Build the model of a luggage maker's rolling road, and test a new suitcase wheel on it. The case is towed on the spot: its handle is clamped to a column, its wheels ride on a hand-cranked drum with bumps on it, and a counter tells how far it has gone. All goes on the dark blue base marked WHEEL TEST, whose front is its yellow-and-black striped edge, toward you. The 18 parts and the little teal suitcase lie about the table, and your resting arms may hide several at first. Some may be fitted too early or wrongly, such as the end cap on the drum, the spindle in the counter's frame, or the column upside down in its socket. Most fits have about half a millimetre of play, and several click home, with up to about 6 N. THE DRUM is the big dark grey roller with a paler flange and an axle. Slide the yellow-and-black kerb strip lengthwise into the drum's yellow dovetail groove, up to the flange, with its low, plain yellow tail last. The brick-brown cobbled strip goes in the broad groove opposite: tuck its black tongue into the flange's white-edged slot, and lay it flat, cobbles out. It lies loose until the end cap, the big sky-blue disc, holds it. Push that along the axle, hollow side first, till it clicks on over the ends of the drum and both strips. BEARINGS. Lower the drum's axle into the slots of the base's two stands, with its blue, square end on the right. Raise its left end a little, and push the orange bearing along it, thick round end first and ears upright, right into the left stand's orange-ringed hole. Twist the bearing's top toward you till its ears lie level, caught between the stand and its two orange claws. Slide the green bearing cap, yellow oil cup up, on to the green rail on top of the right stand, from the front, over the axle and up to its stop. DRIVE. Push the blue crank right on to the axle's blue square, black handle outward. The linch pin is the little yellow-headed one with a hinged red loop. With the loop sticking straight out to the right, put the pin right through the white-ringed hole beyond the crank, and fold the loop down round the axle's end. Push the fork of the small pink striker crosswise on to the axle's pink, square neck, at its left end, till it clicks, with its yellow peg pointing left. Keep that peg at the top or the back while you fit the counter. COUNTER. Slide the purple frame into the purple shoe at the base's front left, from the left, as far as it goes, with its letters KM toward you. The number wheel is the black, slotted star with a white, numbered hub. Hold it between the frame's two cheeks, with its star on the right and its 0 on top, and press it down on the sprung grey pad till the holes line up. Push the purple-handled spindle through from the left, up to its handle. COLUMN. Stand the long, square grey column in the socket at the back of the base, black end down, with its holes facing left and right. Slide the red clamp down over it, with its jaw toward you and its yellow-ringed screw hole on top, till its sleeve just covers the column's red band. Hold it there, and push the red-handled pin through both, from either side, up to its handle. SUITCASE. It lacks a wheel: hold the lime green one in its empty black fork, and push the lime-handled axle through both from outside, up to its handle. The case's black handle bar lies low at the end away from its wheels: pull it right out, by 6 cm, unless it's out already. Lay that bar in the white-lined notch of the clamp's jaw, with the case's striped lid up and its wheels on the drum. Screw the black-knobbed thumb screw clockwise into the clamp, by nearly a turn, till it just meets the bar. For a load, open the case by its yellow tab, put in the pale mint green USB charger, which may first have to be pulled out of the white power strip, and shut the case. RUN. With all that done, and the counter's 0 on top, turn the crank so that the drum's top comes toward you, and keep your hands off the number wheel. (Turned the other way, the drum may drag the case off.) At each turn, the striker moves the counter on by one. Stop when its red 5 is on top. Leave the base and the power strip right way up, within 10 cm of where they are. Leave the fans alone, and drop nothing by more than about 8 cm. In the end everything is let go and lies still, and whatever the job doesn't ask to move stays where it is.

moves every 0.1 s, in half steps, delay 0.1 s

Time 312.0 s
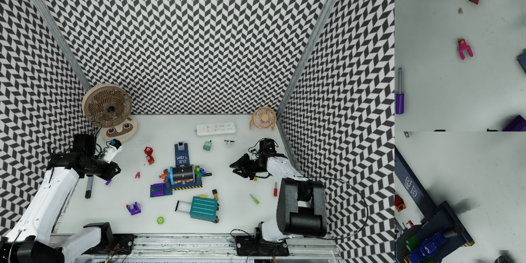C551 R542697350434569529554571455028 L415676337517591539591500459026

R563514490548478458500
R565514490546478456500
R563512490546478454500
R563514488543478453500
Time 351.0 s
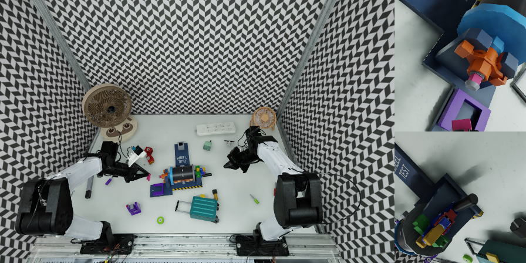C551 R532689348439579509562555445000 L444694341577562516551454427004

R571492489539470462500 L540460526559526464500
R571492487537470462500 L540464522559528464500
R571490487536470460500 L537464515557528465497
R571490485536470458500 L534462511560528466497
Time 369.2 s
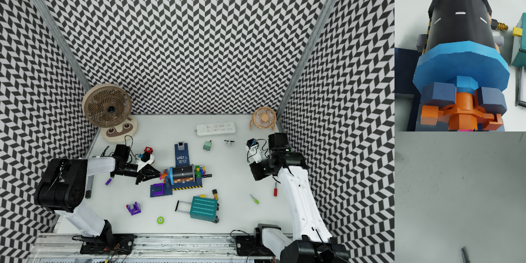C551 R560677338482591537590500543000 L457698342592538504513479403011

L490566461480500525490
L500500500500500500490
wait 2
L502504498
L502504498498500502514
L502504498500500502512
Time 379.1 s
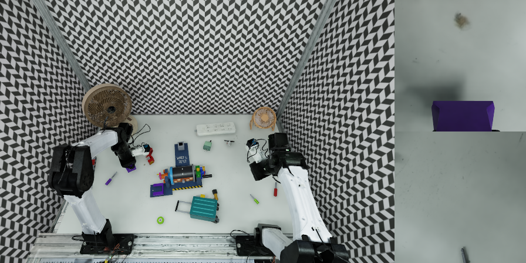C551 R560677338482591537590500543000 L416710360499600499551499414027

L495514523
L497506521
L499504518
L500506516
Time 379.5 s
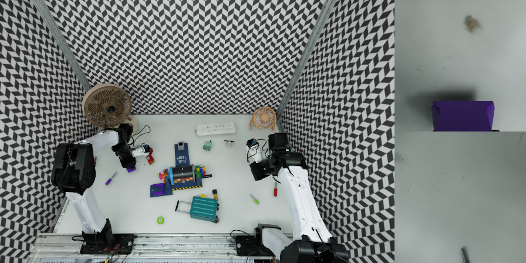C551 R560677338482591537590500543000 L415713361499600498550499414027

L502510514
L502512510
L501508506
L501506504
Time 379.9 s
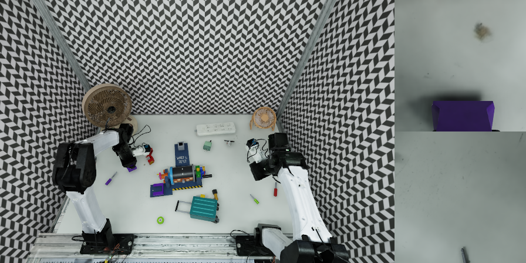C551 R560677338482591537590500543000 L415714363499600500550500414027

L502506500
L502504498
L502504498
L502504498
L502504498
L500504498
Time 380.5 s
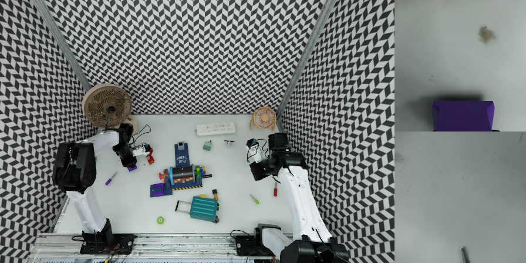C551 R560677338482591537590500543000 L415714363499600501550501414027

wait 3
L500506498
L498510498500498502490
L498512498
L498512500
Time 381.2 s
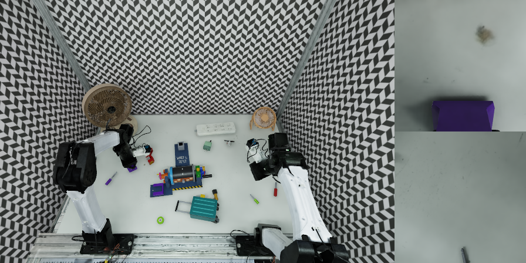C551 R560677338482591537590500543000 L415715362499600500550500414027

L498508502
L498504502
L498504500
L498504500
L498504500
L498504500
L498504500
L500500500500500500490
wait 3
L500500500500500500518
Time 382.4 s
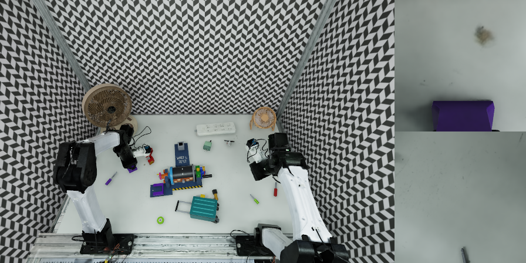C551 R560677338482591537590500543000 L415716362499600500551500414027

L500500500500500500518
L500482500500500500513
L502464500
L502432500
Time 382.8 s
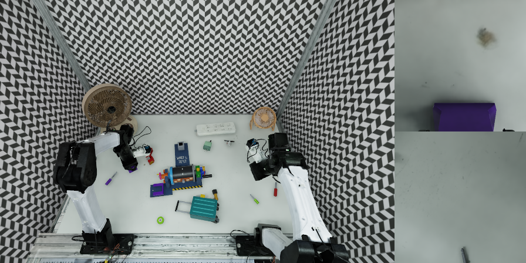C551 R560677338482591537590500543000 L415716362499600500551500414044

L502400502
L502368502
L503348495
L494376485508500487500
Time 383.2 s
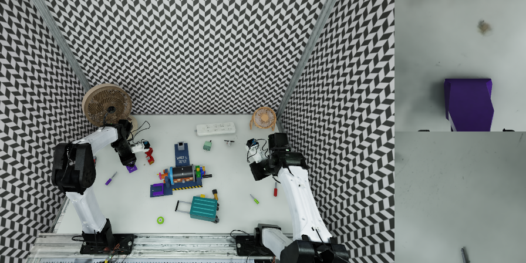C551 R560677338482591537590500543000 L415705364499600500551501414044

L484414472512500474500
L480454461515500463500
L481472467520504458500
L491482483527508455500
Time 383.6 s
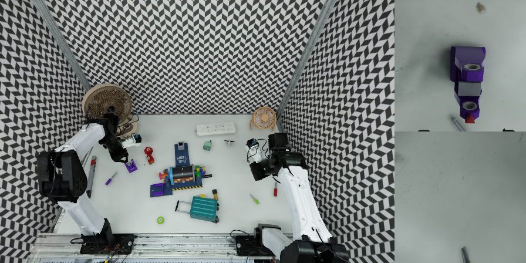C551 R560677338482591537590500543000 L411695360509599505554499416044

L498482498535510454500
L499494504537510454500
L501500508538510458500
L506496513535510466500
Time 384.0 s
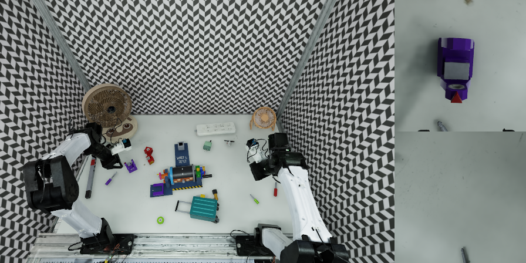C551 R560677338482591537590500543000 L406698356529595513555494417044

L513492520531510477500
L514488524526510486500
L513490520521508491500
L508492515517506491500
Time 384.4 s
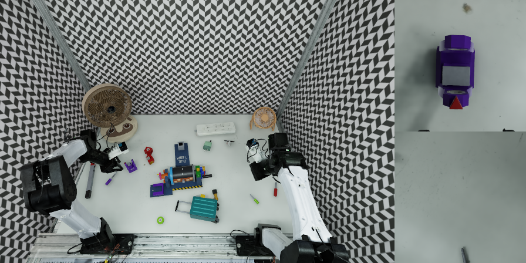C551 R560677338482591537590500543000 L406702356539590520553496415044

L508496511515504492500
L506498511513504492500
L505500509511504494500
L506498511509504495500
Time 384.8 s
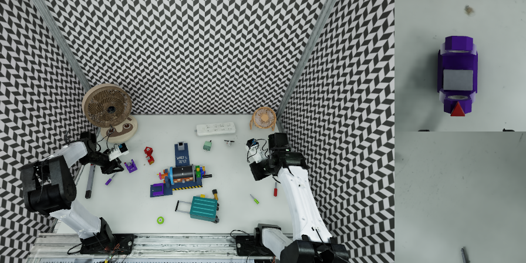C551 R560677338482591537590500543000 L406704356540589523552498415044

L507496509507502495500
L507492507507502493500
L507490505505502493500
L509488505505502493500
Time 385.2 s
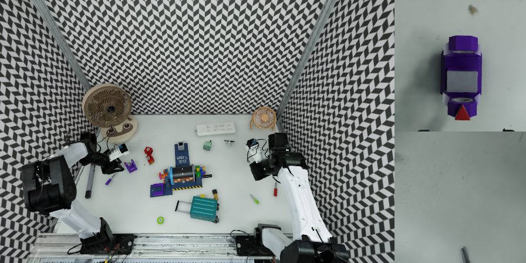C551 R560677338482591537590500543000 L406705357540588524552499415044

L509488505505502493500
L507490505505502495500
L505492503
L503492504
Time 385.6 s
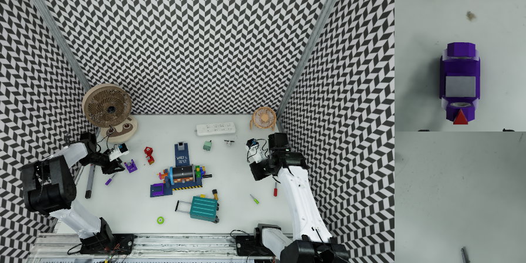C551 R560677338482591537590500543000 L407704357542587525552499414044

L500494502
L498494502
L498496502
L498496502
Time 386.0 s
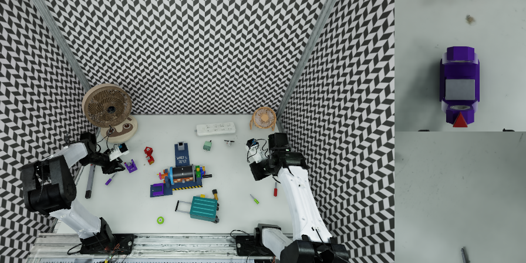C551 R560677338482591537590500543000 L407704357543587525551499414044

L498496502
L498496500
L498496502
L498496502
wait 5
L509516507500502500500
L516528512
L520536513500504500500
L523546506
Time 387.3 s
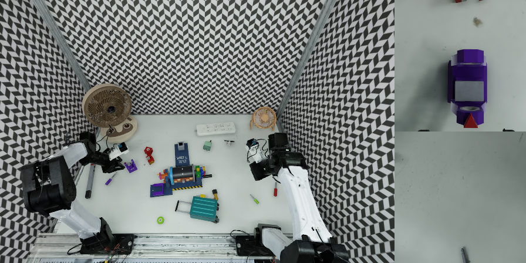C551 R560677338482591537590500543000 L407704359542586528551503414044

L525552502491502497500
L522550499491500497500
L518544499491500497500
L516538496492500499500
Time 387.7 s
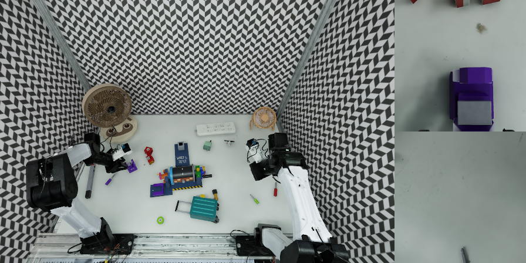C551 R560677338482591537590500543000 L409708361543586528550504413044

L516538498492500499500
L517540495492500499500
L517544493490500498500
L515540490490500498500
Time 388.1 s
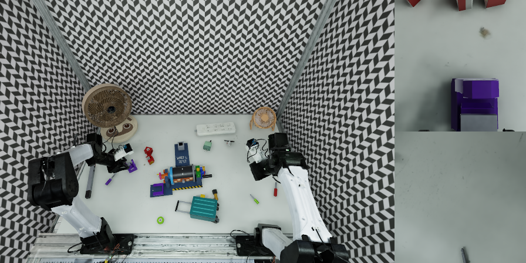C551 R560677338482591537590500543000 L410709362543586529550504413044

L511534490490498500500
L510528488492500499500
L510528488490500500500
L510526488490500500500
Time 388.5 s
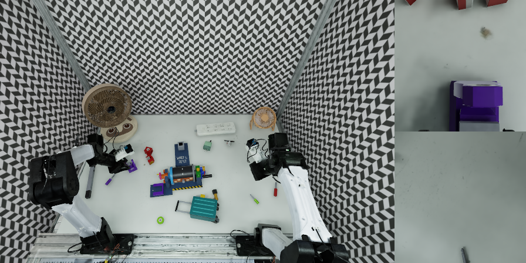C551 R560677338482591537590500543000 L410711362543586529550504414044

L510526488490500500500
L508524489492500499500
L505516491494500499500
L499508496
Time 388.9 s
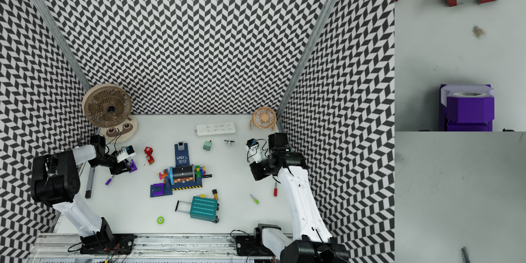C551 R560677338482591537590500543000 L412714361543586526550501413044

hold
hold
hold
L500498502500500500470
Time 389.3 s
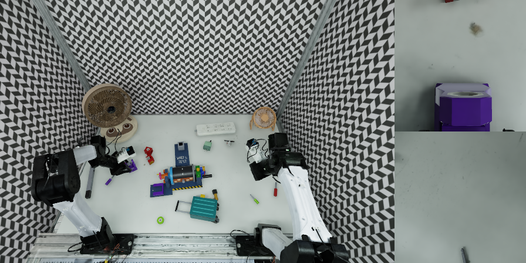C551 R560677338482591537590500543000 L412714360544587525550500413044

L500498502500500500470
L500498502500500500484
L500498500500500500487
L500498500500500500487
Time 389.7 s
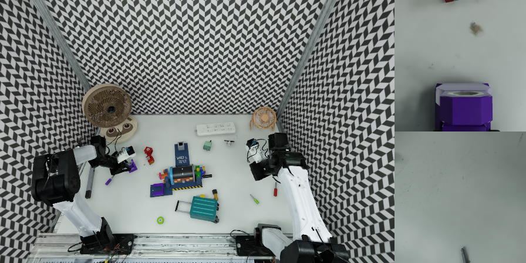C551 R560677338482591537590500543000 L412714360543587525550500413027

L500498500500500500487
L502476498
L503454495
L525448478502510500490
L546446460504518501490
L553454453506520501490
L557470435502524500490
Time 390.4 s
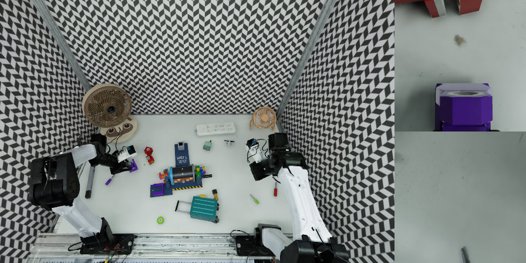C551 R560677338482591537590500543000 L416709358544587523546500411027

L553482427500524500490
L553486427500526500490
L553486425502528500490
L551486423504528499490
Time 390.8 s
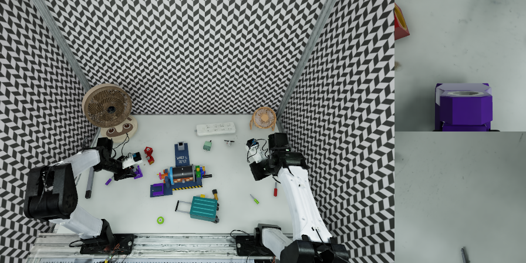C551 R560677338482591537590500543000 L425707347546587516535499406027

L538488435504524499490
L533490438504522497490
L528492447504520497490
L528496447504518497490
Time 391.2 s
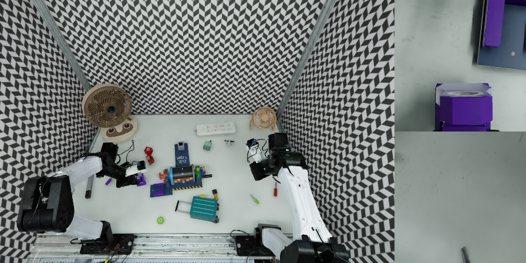C551 R560677338482591537590500543000 L431706338548587511524499403027

L520492462504514497490
L518498473504510497490
L517504479504508497490
L519510479504508497490
